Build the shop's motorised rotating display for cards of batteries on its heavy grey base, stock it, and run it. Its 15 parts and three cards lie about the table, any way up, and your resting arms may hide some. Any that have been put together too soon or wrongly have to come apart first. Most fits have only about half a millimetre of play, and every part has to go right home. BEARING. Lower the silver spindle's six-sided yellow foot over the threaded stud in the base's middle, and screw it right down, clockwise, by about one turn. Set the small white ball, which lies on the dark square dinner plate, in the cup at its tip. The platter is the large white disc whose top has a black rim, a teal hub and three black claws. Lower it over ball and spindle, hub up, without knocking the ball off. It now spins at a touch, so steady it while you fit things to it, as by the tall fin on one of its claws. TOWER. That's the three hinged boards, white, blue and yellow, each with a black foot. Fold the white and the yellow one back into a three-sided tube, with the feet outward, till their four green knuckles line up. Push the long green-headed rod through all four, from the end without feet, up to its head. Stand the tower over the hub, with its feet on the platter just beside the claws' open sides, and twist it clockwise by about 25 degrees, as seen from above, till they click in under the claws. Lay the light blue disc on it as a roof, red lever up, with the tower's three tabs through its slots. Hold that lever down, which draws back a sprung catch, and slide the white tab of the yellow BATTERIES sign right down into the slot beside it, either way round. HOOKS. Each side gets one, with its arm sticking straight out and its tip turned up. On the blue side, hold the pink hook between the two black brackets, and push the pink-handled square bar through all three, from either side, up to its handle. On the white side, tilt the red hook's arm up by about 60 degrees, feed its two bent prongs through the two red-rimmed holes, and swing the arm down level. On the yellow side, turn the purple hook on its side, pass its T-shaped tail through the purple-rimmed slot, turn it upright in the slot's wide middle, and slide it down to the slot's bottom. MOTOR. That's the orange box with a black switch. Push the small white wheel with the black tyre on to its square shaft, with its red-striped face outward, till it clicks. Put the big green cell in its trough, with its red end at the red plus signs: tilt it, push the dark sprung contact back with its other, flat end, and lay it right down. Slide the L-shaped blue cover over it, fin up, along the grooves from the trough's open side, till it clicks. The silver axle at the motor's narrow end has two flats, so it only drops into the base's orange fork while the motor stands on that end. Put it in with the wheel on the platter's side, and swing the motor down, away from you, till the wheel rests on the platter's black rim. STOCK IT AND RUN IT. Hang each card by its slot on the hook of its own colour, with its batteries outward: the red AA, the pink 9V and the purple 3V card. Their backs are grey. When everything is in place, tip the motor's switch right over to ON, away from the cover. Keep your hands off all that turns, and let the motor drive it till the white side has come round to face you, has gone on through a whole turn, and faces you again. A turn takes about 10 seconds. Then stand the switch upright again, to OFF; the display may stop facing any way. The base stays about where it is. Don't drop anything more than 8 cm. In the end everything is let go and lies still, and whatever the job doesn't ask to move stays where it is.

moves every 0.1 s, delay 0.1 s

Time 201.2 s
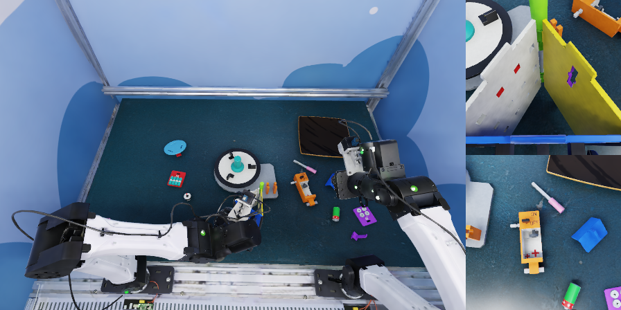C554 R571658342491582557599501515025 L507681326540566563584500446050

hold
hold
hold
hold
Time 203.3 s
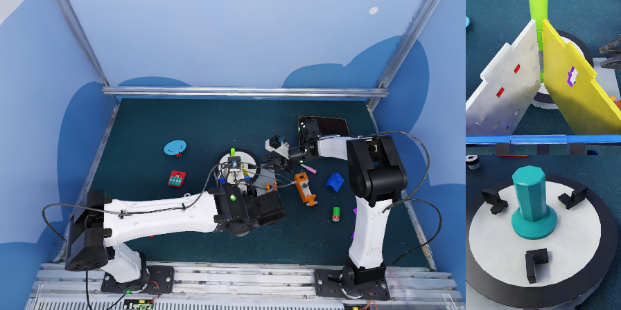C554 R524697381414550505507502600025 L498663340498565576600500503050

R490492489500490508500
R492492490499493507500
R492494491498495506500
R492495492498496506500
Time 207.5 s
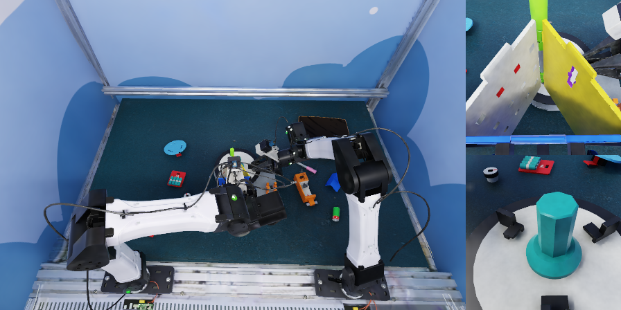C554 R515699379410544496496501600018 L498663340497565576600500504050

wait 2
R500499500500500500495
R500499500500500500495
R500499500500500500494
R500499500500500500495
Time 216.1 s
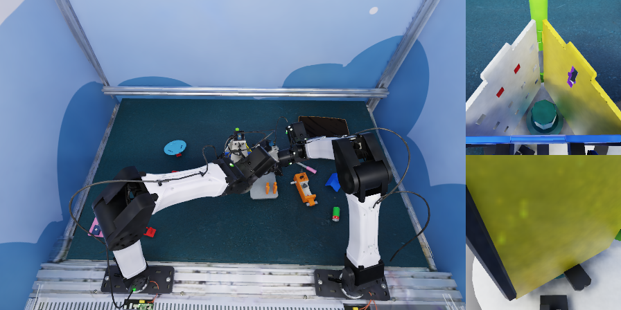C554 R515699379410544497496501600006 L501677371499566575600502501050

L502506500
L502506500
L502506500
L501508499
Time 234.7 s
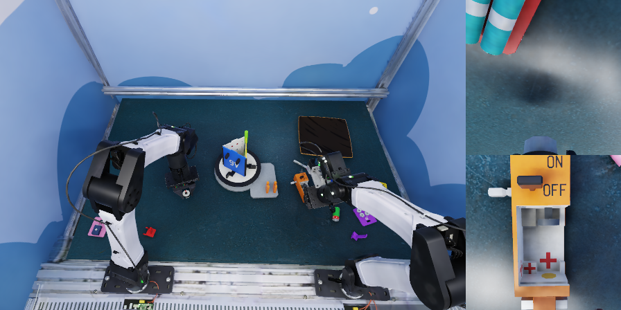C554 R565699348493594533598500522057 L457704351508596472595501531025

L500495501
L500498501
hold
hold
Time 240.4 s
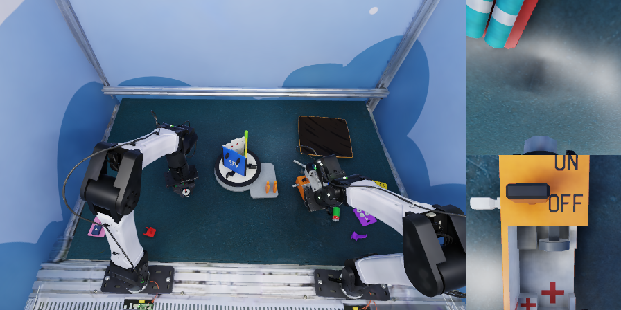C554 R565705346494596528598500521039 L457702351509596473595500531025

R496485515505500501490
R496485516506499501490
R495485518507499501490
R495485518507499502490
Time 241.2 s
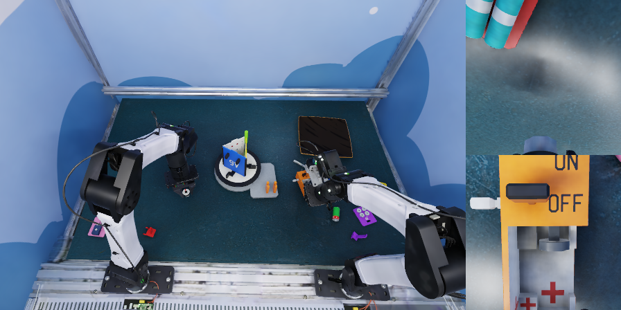C554 R564701349493595531598500521039 L457702351509596473595500531025

R499498503
R499499502
hold
hold
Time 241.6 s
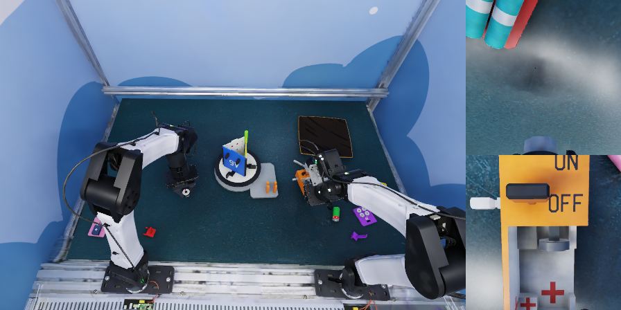C554 R564700350493595532598500522039 L457702351509596473595500531025

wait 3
R497499494500502500490 L504497499502502499490
R495499488 L508495499505505497490
R490498472500507500490 L521487497512512492490
R488500455498511499490 L532478494518518487490
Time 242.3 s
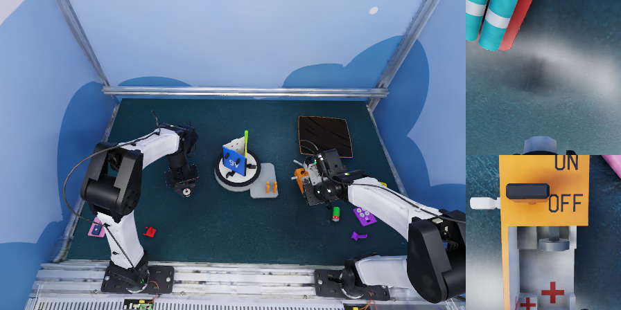C554 R562698350491593535597501522039 L459702352509596475596499529025

R488504436495515498490 L543469493525524482490
R491505428493520497490 L550465496529527479490
R496506430493522496490 L553471497531529478490
R503507436494524495490 L554477498531530477490
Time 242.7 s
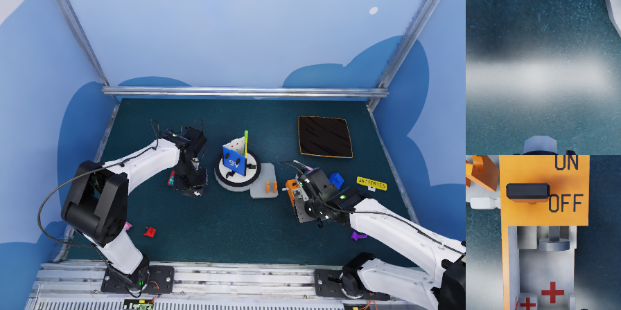C554 R551694334489592537598504519039 L471694348521598493598479503025

R512510452495524493490 L554484499531530476490
R519511467496522492490 L556486501532530475490
R523510484498518492490 L559486503535531474490
R523509493500514492490 L563483504537532473490
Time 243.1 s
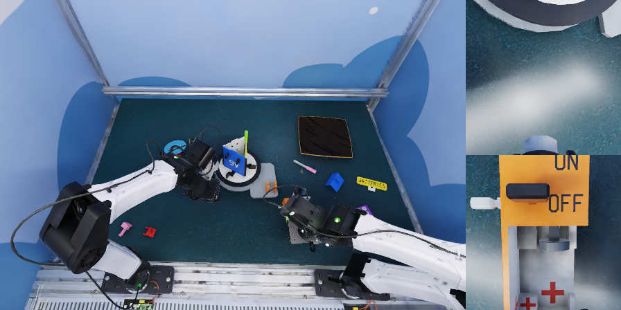C554 R546694319491594533600507507039 L485693343540591506588464468025

R520508497501509492490 L565480504538533471490
R518507498501506492490 L566476505539533470490
R518507498500504492490 L567478504540533469490
R517508498500503492490 L568481502540534468490
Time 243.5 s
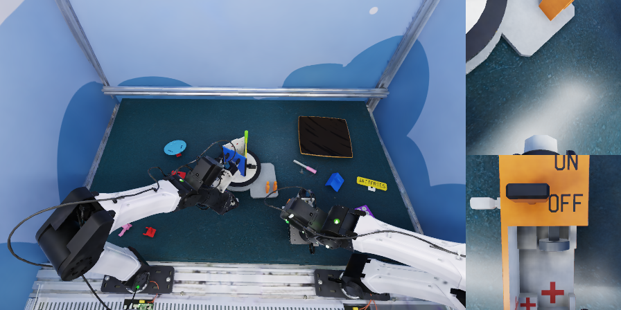C554 R547694318494594533600506499039 L501694341563577513563460433025

R515507498500502493490 L567490499540534468490
R512506498500502494490 L566492497541535467490
R507503499500501496490 L563489497541533467490
R503502500 L559484495540532466490
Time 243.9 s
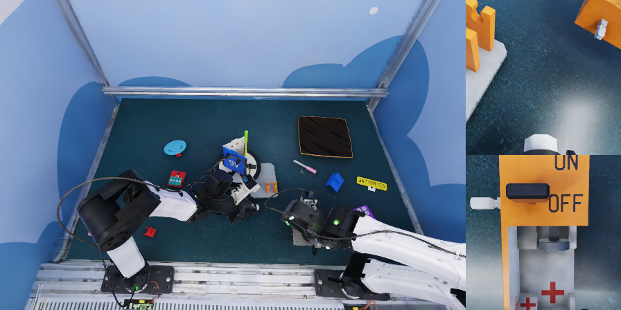C554 R551696318500594533600501497039 L518702338581558507529470409025

L547474497535526470490
L539466499530520473490
L526461500523513478490
L517467498516509484490
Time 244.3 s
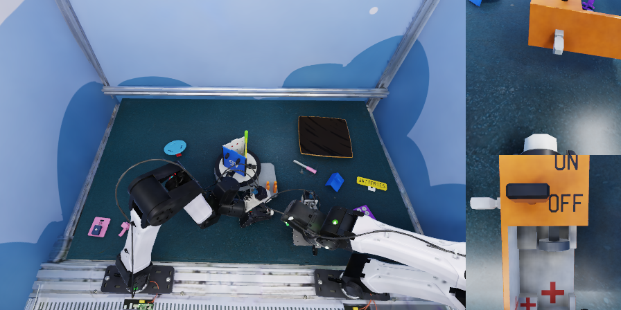C554 R552696318502594533600499496039 L530705337592540499504488401025

L509475496511506489490
L507481496508505492490
L506484497506504493490
L506485497506503493490
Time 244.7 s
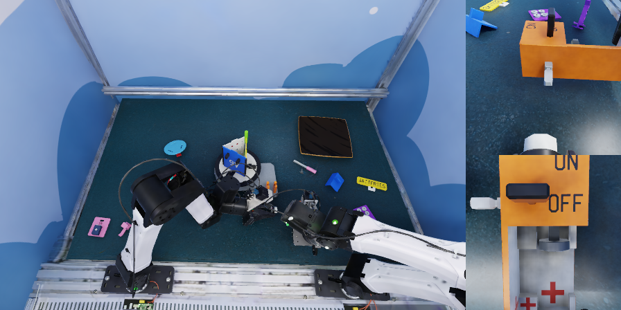C554 R552696318502594533600499496039 L532701337594534498499495400025

L505487498505503494490
L503490498503502496490
L501495499
hold
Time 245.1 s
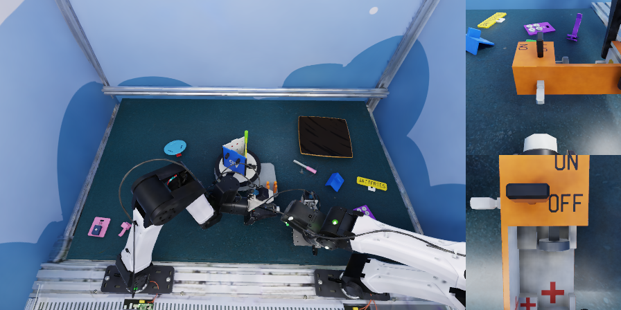C554 R552696318502594533600499496039 L534698336596529496496499400025

hold
hold
R499501500 L500502501
R499503500 L501503501
R499507500 L503507501
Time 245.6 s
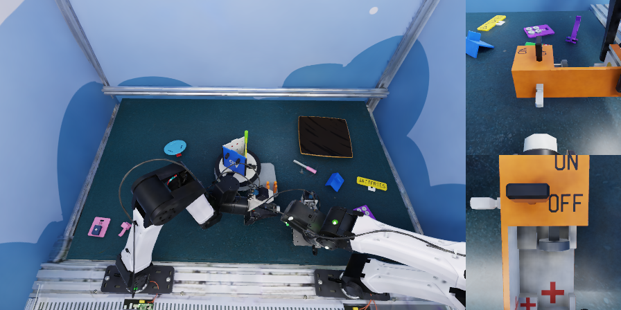C554 R552696318502594533600499496039 L534697336596528496496500400025

R499510500 L504509501
R498509500 L504510501
R497507501 L504508501
R496506501 L504507502
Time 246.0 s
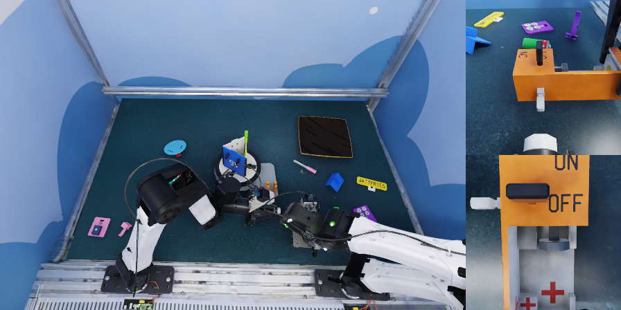C554 R552700317503594533600498496039 L535700336596529495495499400025

R497507501 L504507502
R498506501 L503506502
R498504501 L503505502
R498503501 L503504503
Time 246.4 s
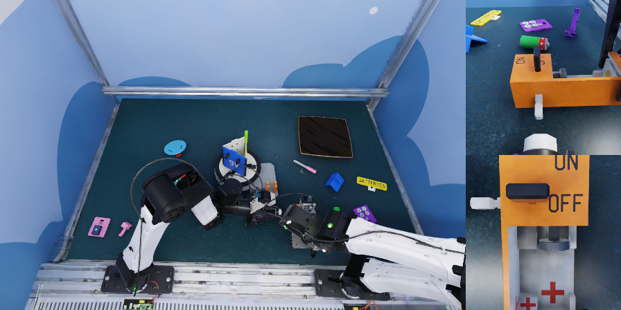C554 R552702317502594533600499497039 L536702335596528494494500400025

R498502501 L502504503
R499502501 L500504504500497501490
L500503504500497501490
L500503504499497501490
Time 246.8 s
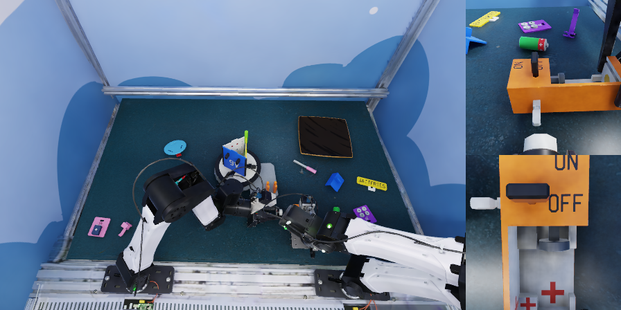C554 R552702318502594533600499497039 L536702335596528494494500400025

L500503503
L500503503
L500503502
hold
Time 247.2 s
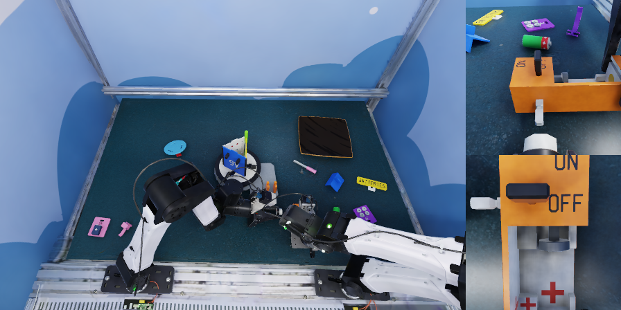C554 R551702318502594533600499497039 L536702336596529496496500400025

hold
hold
hold
hold
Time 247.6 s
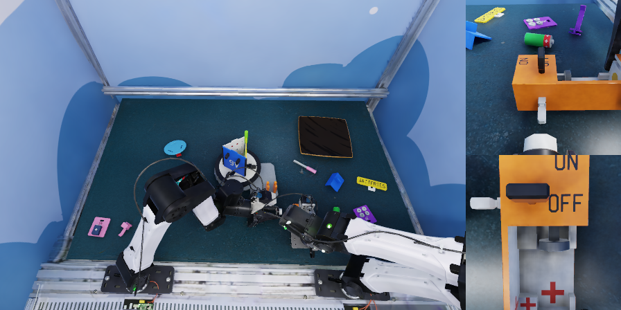C554 R551703318502594533600499497039 L536703336596529497497500400025

hold
L501500499
L502501499500500499490
L504502500
L504503500500500498490
L505502501
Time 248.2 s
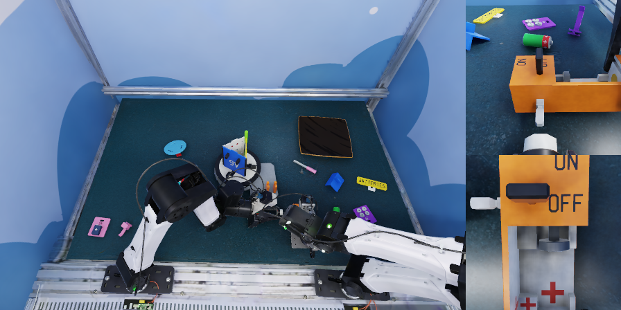C554 R551703318502594533600499497039 L537703336596528496496499400025

L504500501501499498490
L503499501
L501498501
hold
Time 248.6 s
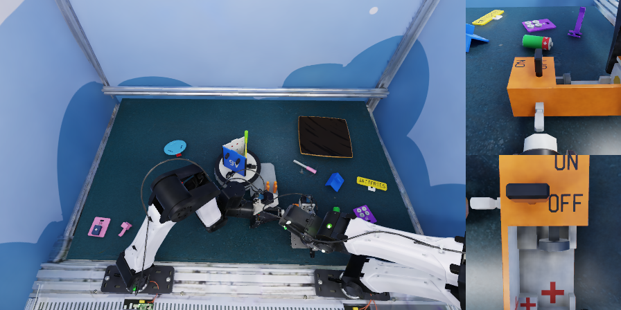C554 R551703318502594533600499497039 L538704336596527496496500400025

hold
hold
hold
L500501501499500499490
hold
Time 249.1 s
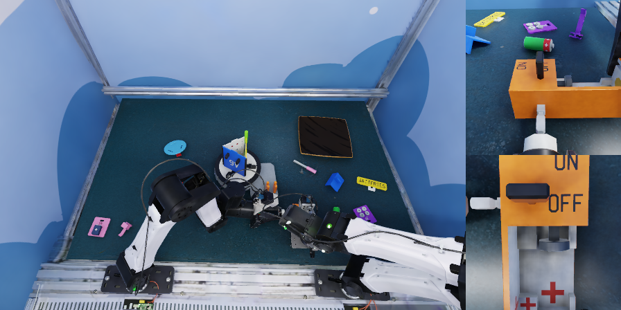C554 R551703318502594533600499497039 L538703336596526497497500400025

L501501501
L501499500
L503498500
L503499500500500501490
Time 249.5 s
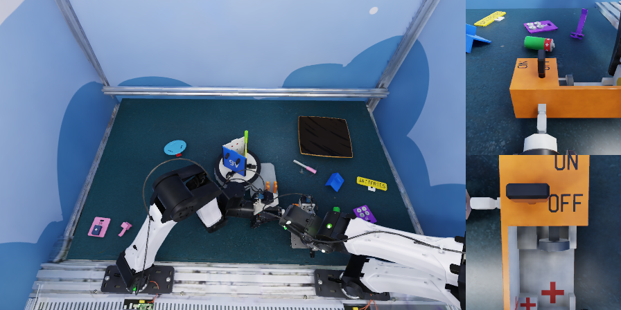C554 R551703318502594533600499497039 L539704336597526497497499400025

L504499500
L504500499
L504501499
L504502499499501503490
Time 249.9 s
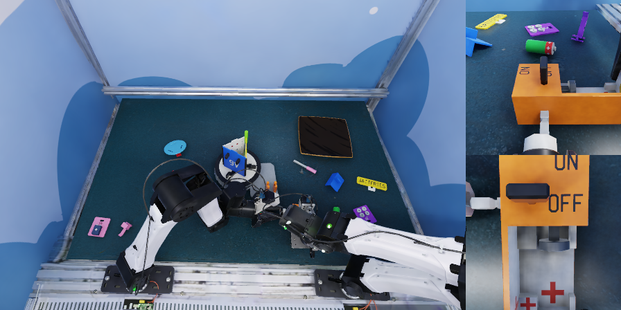C554 R551703318501594533600500497039 L540703336597525497497500400025

L503502499499501503490
L503502499499501503490
L503500499
L503499499
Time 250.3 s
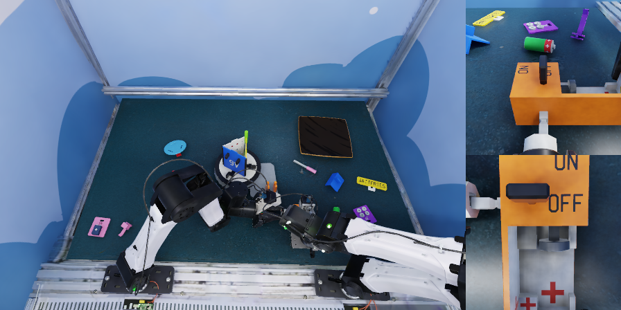C554 R552703318502594533600499497039 L541704336596527497497499400025

L502498500
L502498500
L501498500
L501498500
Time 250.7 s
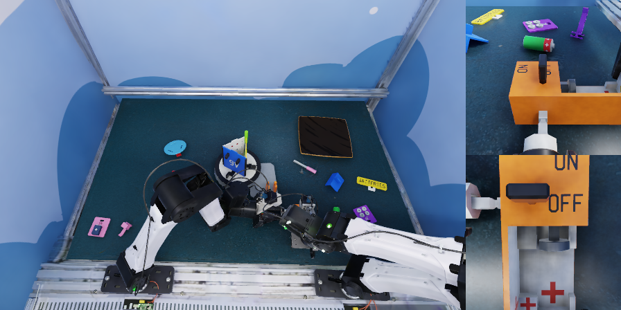C554 R552703318502594533600499496039 L541704336596528496497498400025

R498499501 L500498500
R498499501 L500498500
R498499501 L500497500
R498499501 L500498500
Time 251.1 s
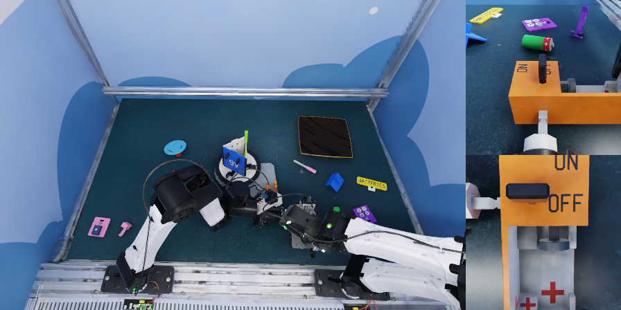C554 R552703317502594533600499496039 L541704336596528496496498400025

R498499501 L500498500
R498499501 L500498500
R498499501 L500498500
R498499501 L500498500
R498499501 L500498500
R498499501 L500498500
R498499501 L500498500
R498499501 L501498500
R498499501 L501497500
R498499500 L501497499
L501497499
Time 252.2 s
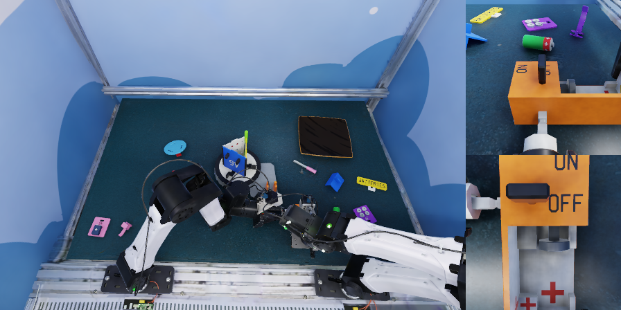C554 R552703318502594533600499496039 L541704336596529496496498400025

L501498499
R502500499
R502500499 L501500498
R502500499 L501500498
R502500499 L501500498
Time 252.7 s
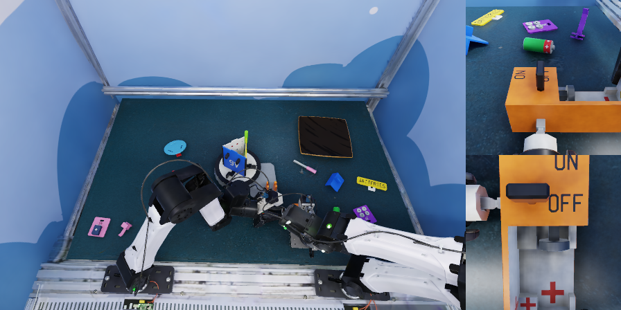C554 R551703318501594534600500497039 L541703336596528497497499400025

R502500499 L500500498
R502500499 L500499498
R502500499
hold
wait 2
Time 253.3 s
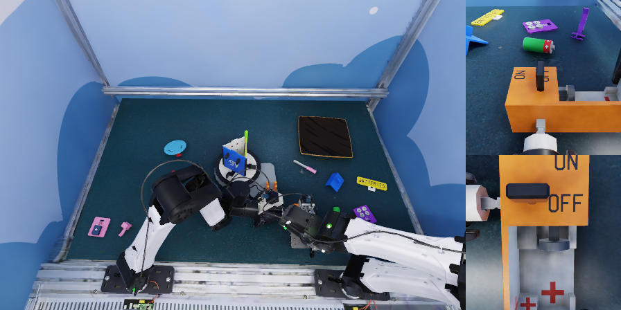C554 R551702318501594533600500497039 L541703336596529497497499400025

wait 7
L501500499
hold
L503500500
L504500500
L506500500
L508499501
L509499502500501500490
L510499502
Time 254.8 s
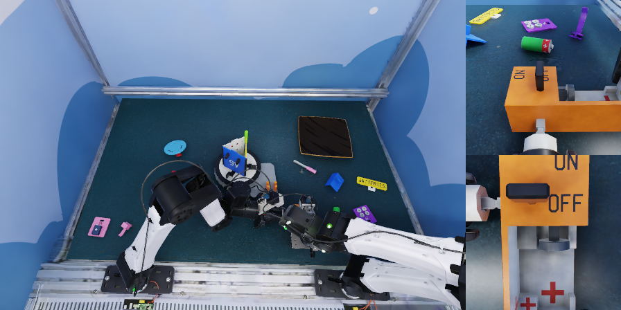C554 R552703317502595533600499497039 L542704335596529496497498400025

R498500502 L510498503
R497500502 L510497503501500500490
R496500502 L510497503
R496500502 L509498504
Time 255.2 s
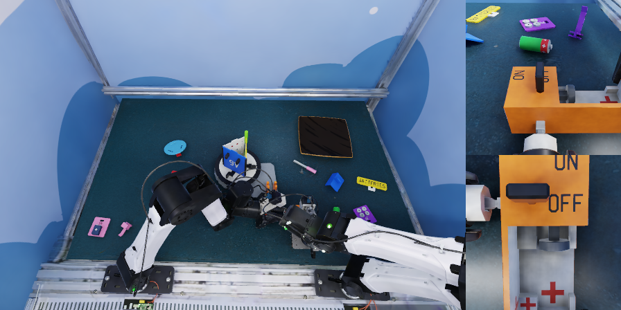C554 R552703317503595533600498497039 L543704335595530496496498400025

R496500502 L507498503
R496500502 L506497503
R497500501 L506498503
R497500501 L506498503
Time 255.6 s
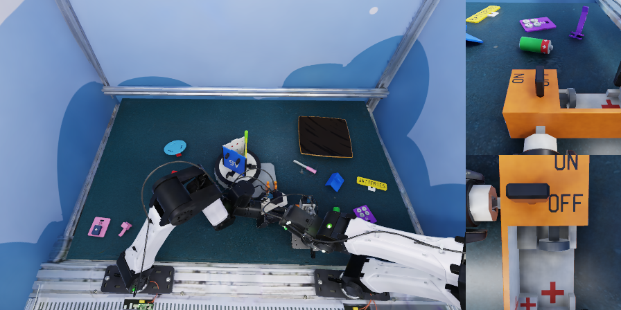C554 R552703317503594533600498497039 L544704335595531496496498400025

R498500501 L505498503
L503499502
L503499501
L502499500
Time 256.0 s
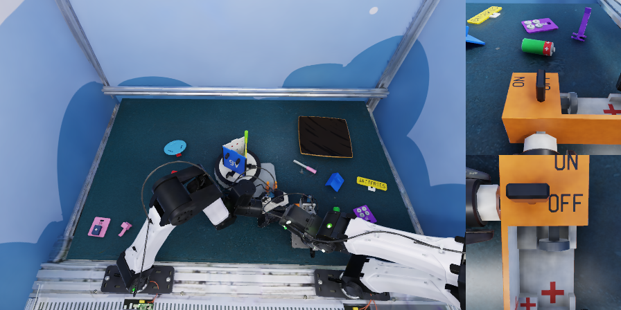C554 R552702318503594534600499496039 L545704336595531496497498400025

L502499500
R498500499 L502499500
R498500499 L502499500
R498500499
R498500498
R498500499
R498500499
R497500499
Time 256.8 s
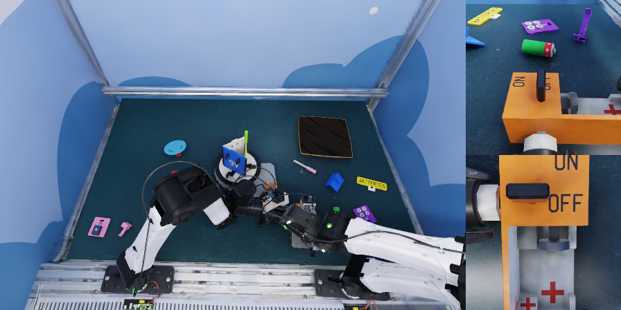C554 R552702318503594534600498495039 L545704336595530496497498400025

R498500499
R498500499 L500499501
R498500499 L499499502
R498500500 L499500503500499500514
R498500500 L498500504
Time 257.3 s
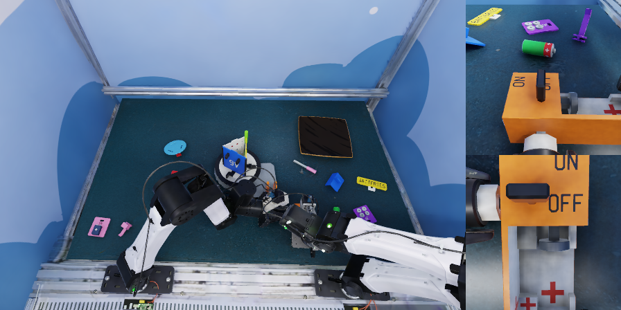C554 R552702318503594534600499495039 L545703336595530496497498400026

L498500504499499500507
R502500500 L494507504497499503500
R502500500 L492507504497498503500
R502500500 L491508504498498503500
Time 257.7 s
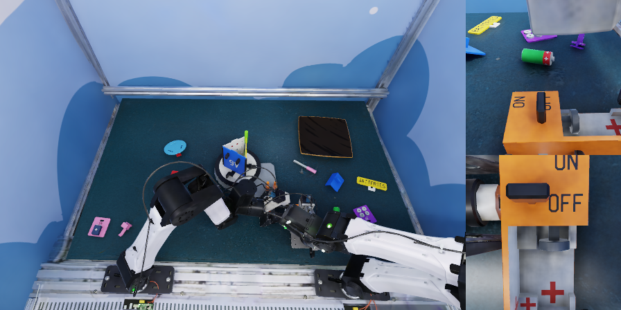C554 R551703318501594533600500497039 L546702336596528496496500400034

L484508504498498503500
L478508504497498503500
L477509504497498503500
R503500501 L476511503497498504500
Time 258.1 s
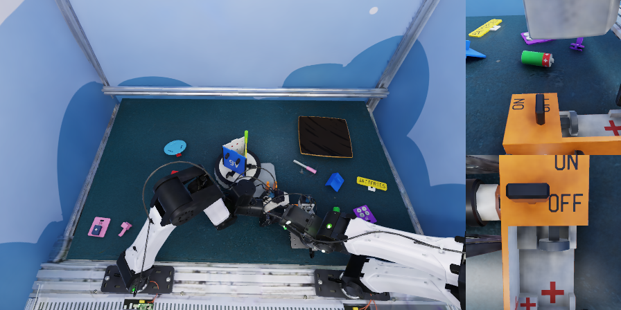C554 R550702318500594533600501498039 L546701336596526496495501400034

R506500501 L476511503496498505500
R507501500500502497490 L475513503496498506500
R508501500500502497490 L474513504496498507500
R507501499500501497490 L475512504496497506500
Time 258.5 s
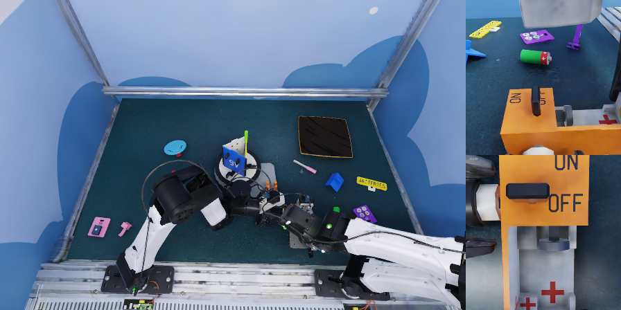C554 R550702318499594534600502498039 L543701335597525495494501400034

R507500500 L476511504496497506500
R506500500 L477511503496497506500
R504500500 L479511503496497506500
R503500501 L481510504496497506500
